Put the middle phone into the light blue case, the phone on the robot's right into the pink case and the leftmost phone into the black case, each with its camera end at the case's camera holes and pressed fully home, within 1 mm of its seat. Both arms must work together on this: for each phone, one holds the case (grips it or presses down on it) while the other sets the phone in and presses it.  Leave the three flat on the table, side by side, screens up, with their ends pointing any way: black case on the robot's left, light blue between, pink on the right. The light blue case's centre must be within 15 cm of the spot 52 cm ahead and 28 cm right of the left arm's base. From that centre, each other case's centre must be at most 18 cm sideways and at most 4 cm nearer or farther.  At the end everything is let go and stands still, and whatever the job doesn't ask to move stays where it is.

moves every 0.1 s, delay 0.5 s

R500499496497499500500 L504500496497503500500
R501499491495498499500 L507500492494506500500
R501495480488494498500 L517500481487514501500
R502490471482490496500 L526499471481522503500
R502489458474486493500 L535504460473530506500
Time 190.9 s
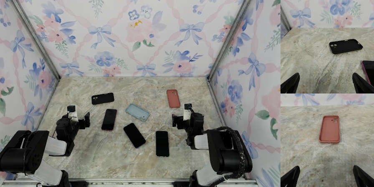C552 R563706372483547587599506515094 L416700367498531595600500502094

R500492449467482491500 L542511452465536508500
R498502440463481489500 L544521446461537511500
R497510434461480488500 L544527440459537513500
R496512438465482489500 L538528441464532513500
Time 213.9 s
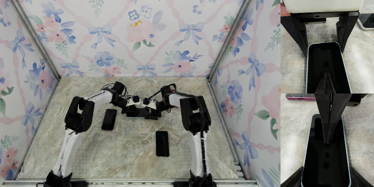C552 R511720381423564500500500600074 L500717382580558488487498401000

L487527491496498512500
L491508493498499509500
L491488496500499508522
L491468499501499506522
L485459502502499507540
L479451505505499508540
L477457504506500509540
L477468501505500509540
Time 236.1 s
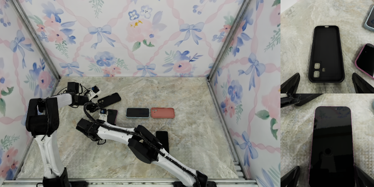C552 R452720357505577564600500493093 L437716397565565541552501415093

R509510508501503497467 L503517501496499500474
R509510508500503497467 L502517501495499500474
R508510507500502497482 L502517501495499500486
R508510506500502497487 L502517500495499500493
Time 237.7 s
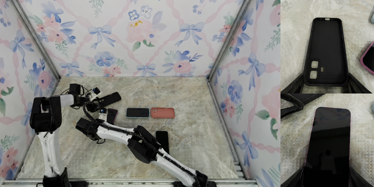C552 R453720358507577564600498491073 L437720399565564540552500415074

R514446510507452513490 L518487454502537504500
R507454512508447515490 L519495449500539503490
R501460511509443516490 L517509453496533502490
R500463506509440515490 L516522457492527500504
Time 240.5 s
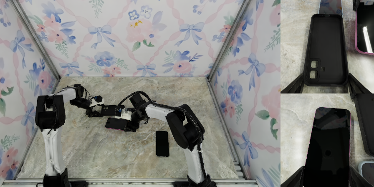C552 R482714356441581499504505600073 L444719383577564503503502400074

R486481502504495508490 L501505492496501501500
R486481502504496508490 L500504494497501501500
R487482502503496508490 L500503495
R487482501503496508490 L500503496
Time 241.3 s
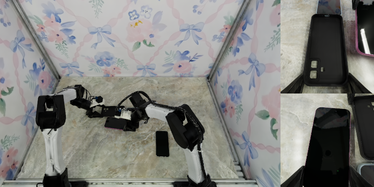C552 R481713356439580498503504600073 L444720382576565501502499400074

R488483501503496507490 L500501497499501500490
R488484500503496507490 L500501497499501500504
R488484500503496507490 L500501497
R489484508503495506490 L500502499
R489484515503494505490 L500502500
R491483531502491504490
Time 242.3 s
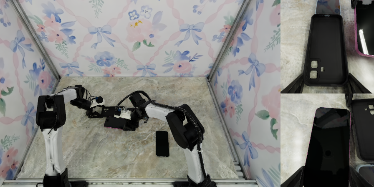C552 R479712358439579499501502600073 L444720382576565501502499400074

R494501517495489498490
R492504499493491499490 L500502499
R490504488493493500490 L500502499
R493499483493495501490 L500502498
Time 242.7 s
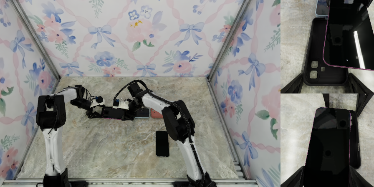C552 R477710377440580499495497600073 L444720382576565501502499400089

R492492486496496503490 L500502498
R492489490497496504490 L500502498
R493490491498496504490 L500502498
R493490492498497504490 L500502498
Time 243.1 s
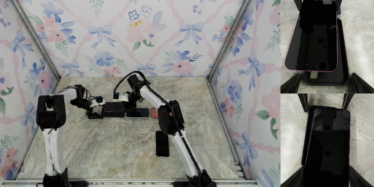C552 R476714385443582495489499599073 L444720383576565501502499400090

R493490493498497504490 L500502498
R493490493498497505490 L500502498
R492490493498497505490 L500501498
R492490493499497505490 L500501498
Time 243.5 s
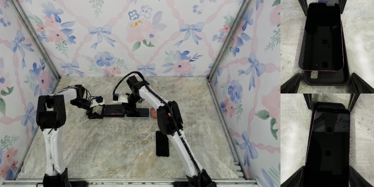C552 R476714384444583492488502599073 L444720383576565501502500400090

R492491493499497505490 L500501498
R492491493499497505490 L500501498
R492490493499497505490 L500501498
R492491493499497505490 L500501498
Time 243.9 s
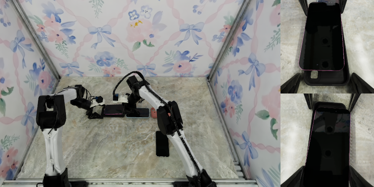C552 R476714383444583492488502599073 L444720383576565501502500400090

R492491493499497505490 L500501498
R492490493499497505490 L500501498
R492491493498497505490
R492491493498497505490
R492490493499497505490
R492490493499497505490
R492490493499497505490
R492491493498497505490
R492491493498497505490
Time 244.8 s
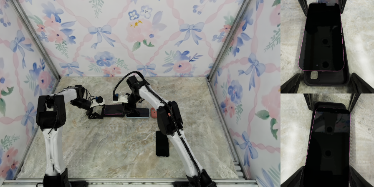C552 R476714384444583492488502599073 L444720383577564501502500400090

R493491494499497504490
R494492494499497504490
R494492495499497503490
R492492494499497504490
R489491494499497504490
R486492493500497504490
R483492493500497504490
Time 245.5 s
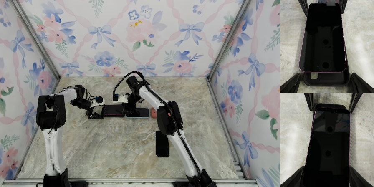C552 R475714383443582491488502599073 L444720383577564501502500400090

R484493493499497504490
R484492496500498504490
R489495497499499504490 L500501499499500501477
R493497496498499503490 L500501499499500501477
R494500497497500503490 L499501498498500501488
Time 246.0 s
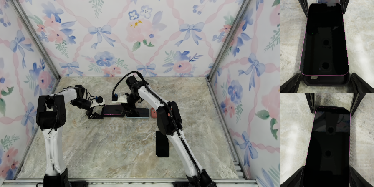C552 R473713382443582491486502599073 L444720383577564501502500400090

R494503495496499502490 L499501499499499501493
R494502495497499502490 L499501499499499501493
R495499495497499502490 L499501499498499501493
R495496495498499503521
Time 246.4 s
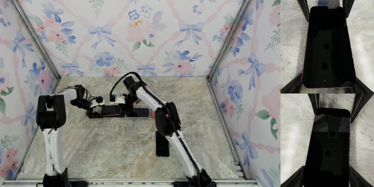C552 R471713382443581491485500599073 L444720382577564501501500400074

R495495495498499503521
R495495495498499503516
R497496495
R497496495
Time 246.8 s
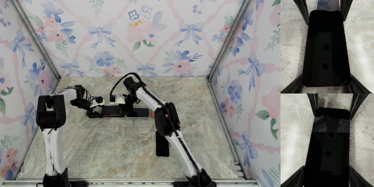C552 R471715382443582491485501599073 L444720382577564501502500400074

R498497496 L499501499498500501504
R498497495 L499501499498500501490
R498497495
R498493495 L499501499498500501504
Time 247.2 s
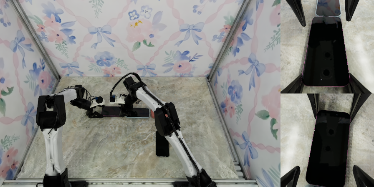C552 R470715382442580490485501599093 L444720382577564501502500400074

R498489495
R498482495500500502500
R498475495501500502500
R498474495
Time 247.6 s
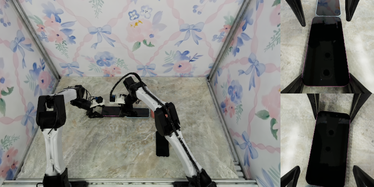C552 R470715382441580490485501599093 L444720382577564501502500400074

R498471496502500503500
R498471496502500503500
R499472496502500503500
R492477497501500506460 L500501500500499501490
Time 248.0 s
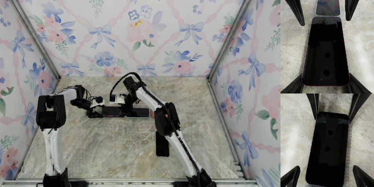C552 R470714382441580490485501599093 L444720382577564501501499400074

R486483498499500509460 L500501500500499501504
R475489499497500514460
R466493500495501519460
R470503499495501517460 L500501500500500501490
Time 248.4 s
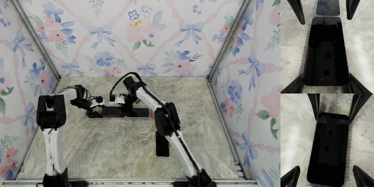C552 R470712382441580490485500599093 L444720382577564500501499400074

R477516497495500512474 L500501500500500501504
R487522497495500507492
R492520498496500504500
R496515497497500502500 L500501500500499501490
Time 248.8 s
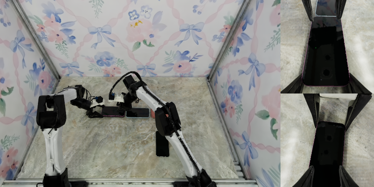C552 R465709383433573491485498599026 L444720382577564500501499400074

R498510497497500501500 L500501500500500501504
R500514495496500499500
R502519494495501498500
R505528492494501496500
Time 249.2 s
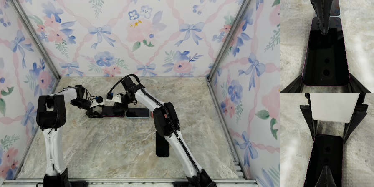C552 R460712383426566489485499599000 L444720382577564500501499400074

R507535491493501494500
R508538491493502493500
R510540491493502492500 L500501500500499501490
R512548490492503490500 L500501500500499501504
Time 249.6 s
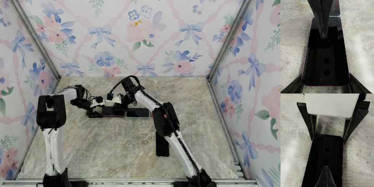C552 R460713383426566490485499599000 L444720382577564500501499400074

R515556488491503488500
R516559487490504487500
R517560486490504486500
R517560487490504485500
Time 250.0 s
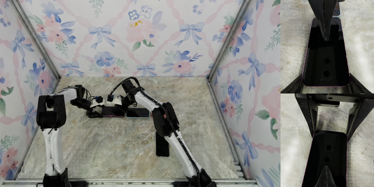C552 R460716382426566488485501599000 L444720382577564500501499400074

R518559486490504485500
R518559486490504485500 L500501500500499501490
R518559486490503485500 L500501500500499501504
R516552487491503486500
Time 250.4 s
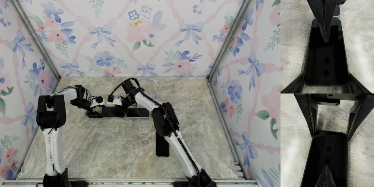C552 R460717382425565488485501599000 L444720382577564500501499400074

R514544488492503487500
R510524491494502491500
R506505494496501494500
R504484497498501496517
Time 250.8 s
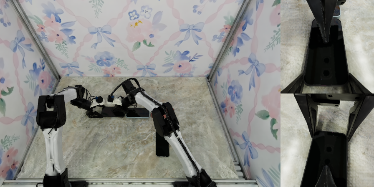C552 R460717382425565488485501599000 L444720382577564500501499400074

R502462500500500499517
R508453502501500498540
R516452502501500495540 L500501500500500501490
R521465499500500493540
R521478497499500492540 L500501500500500501504
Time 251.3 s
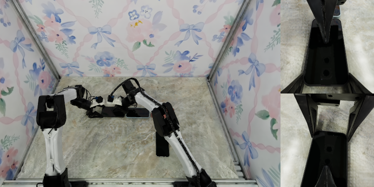C552 R460717381426566487485503599004 L444720382577564500501499400074

R520496497497501492532
R516504498497501494516
R513510499497502495500
R511510500497501495500
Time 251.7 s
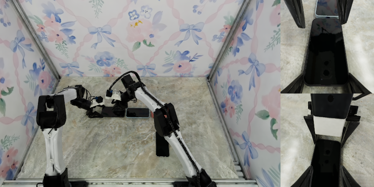C552 R460701383425566489484498599062 L444720382577564500501499400074

R510507501498501496500
R507501503
R508505502499502497500
R508506502499502497500
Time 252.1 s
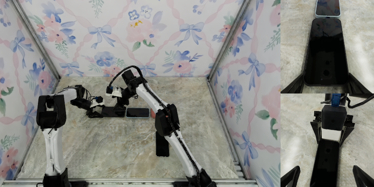C552 R462698382428568488484500599093 L444720382577564500501499400074

R508506502499502497500
R508502504
R507499505
R507498505
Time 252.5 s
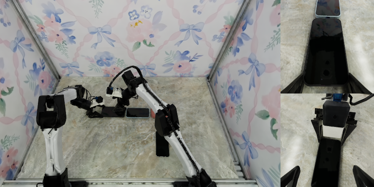C552 R463699382428568487484501599093 L444720382577564500501499400074

R507498505
R507498505
R507498505
R507498505
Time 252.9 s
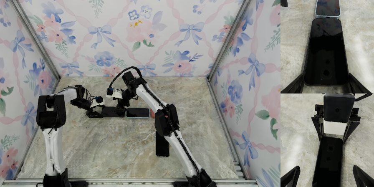C552 R463701381429569486484503599093 L444720382577564500501499400074

R507498505
R507498505 L500501500500499501490
R506498505 L500501500500499501504
R506498504
R504498502
R503498501
R502497500
R502497500
R502497500
R502497500 L502491502502499497520
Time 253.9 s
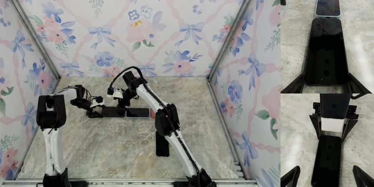C552 R464701382430570487485503599093 L444720382577564500502499400074

R502497500 L504480504503499494520
R502497500 L504481505504499495513
R502497500 L503482507505500495500
R506495496500503500500 L503474507506500496500
R510494492500506500500 L503467507507500496500
R521487482501516500500 L503445507510500496500
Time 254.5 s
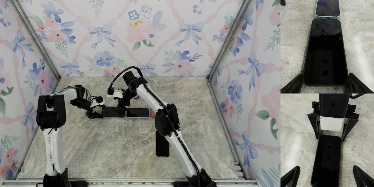C552 R464701382430570488485503599093 L445720381577563500502497400092

R525473481506524503500 L503424509514500496500
R533467476508534504500 L527419510516500496500
R534464479510541505500 L551424511516500496500
R537472478509546505500 L577445509512501496500
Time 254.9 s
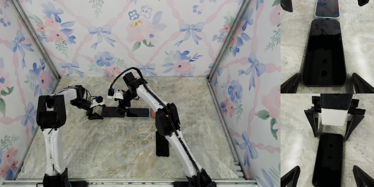C552 R467706378433572484487509599093 L445720381578563499502496400092

R538480476507548505500 L590466507508500496500
R539487473505549505500 L590480509506498495500
R541490472504550506500 L587483514507495495500
R544493472504551506500 L586484518509494494500
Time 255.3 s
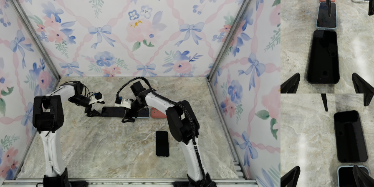C552 R483703364435576501514511598093 L450705381577564502503500400092

R547496470503551506500 L587488520508495493500
R550500469503552507500 L585492521508495493500
R553504467502553507500 L582492523508496493500
R553509468502551506500 L570487522509496492500
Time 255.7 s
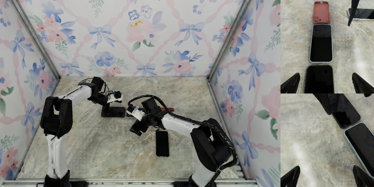C552 R500702348444578530555508583093 L479703378575566498498498400092

R554513469500549505500 L561482523509497491500
R550514475500543503500 L543478522509497491500
R547514479500538501500 L532476521509498491500
R537509487502530500500 L520474518509499491500
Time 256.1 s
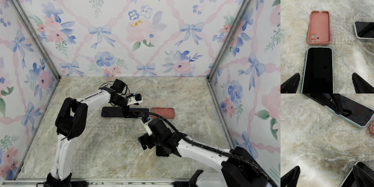C552 R515703332460576552585509552093 L505709377573568498501497400092

R529507491502524499500 L515472517509500490500
R521503498503516499500 L513472517510501490500
R514501501503511499500 L513471516510502490500
R510500503504507498500 L512472515510503490500
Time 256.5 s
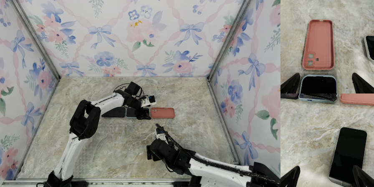C552 R527706322478575562597514518093 L519712378572569500504497400092

R507499503503505498500 L512472515510503490500
R506499503503503498500 L512472515510503490500
R505499502503502497500 L512472515510503490500
R505499502503502497500 L513472515510503490500
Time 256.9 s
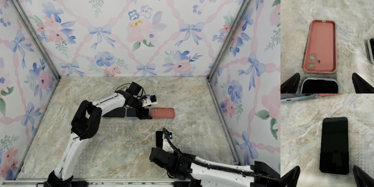C552 R533708319488576564599515501093 L520712379572569502506496400092

R505500502503502497500 L512472515510503490500
R504499503503502497500 L511474513509503491500
R504499503503502497500 L509478510508503492500
R504499503503502497500 L509479510507503492500
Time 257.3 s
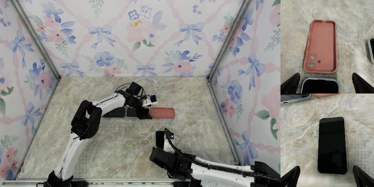C552 R533708319489576564599515499093 L520712379572569502506496400092

R504499503503502497500 L509479510507503492500
R504499503503502497500 L509479510507503492500
R504499503503502497500 L509479509507503492500
R503500502503501497500 L509480509507503492500
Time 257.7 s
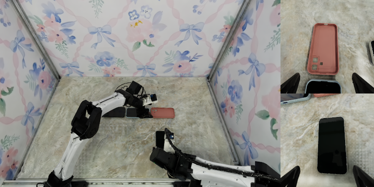C552 R533708319489576564599515499093 L521710381573568503506499400092

R502500501 L508482507506503493500
L507483505506503493500
L507483505505503493500
L507484505505503494500
L506485504505503494500
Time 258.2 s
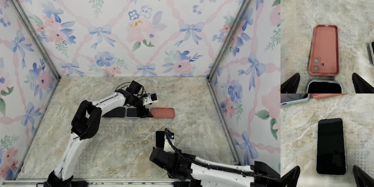C552 R534708319491575566599514498093 L521709382574567505506500400092

L506485504505503494500
L506485504505503494500
L506485503504503494500
L506485503504503494500
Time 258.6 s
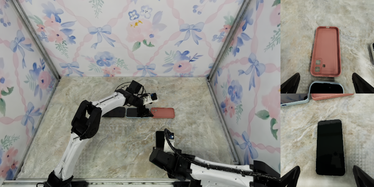C552 R534708320491574567599513498093 L522709382574567505506501400092

L505486503504503495500
L505487503504502496500
L505487503504502496500
L504487503504502496500
R500506504499500499500 L506493504503502496500
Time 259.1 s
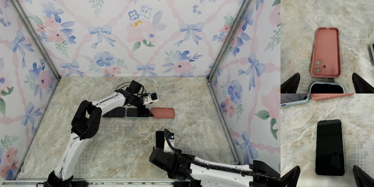C552 R534708320492574567599512498093 L522708382575566505505502400092

R500513507499500496500 L507499504502502497500
R499521511498500494500 L510510504501502498500
R497525513498499492500 L511520504500503498500
R495522512498498494500 L509523503499503499500
R492517510498497496500 L508520501499503499500
R491513509499497497500 L507514500500503498500
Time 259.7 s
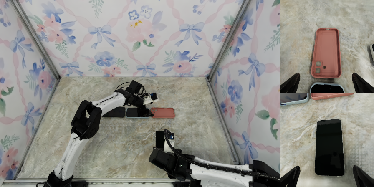C552 R535709320493574567599511498093 L522709383575566505505502400092

R492514507498498496500 L507510500501503498500
R493513506498498496500 L507508500501503498500
R498516501495498494500 L506511499
R503516497493497494500 L504511497
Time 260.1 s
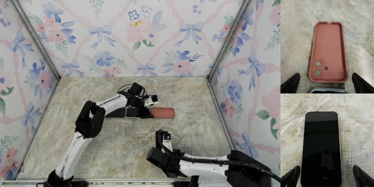C552 R537719322504577564600498497093 L523718384574568503505499400092

R506516493492497493500 L503511496
R508516490490496493467 L502511495498501500474
R509516489490496493467 L502511496498501501474
R510515488490496493481 L501511496498501501486
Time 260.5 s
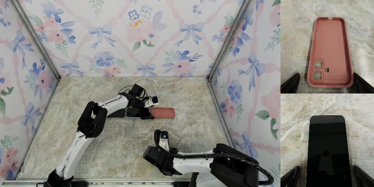C552 R533720326504574567600498496093 L524720385575567503504500400092

R512516488490497492487 L500511496498501501493
R512516488490497492487 L499511495498501502493
R512515488490497492487 L499511496498501502493
R512516488490497492490 L499511496
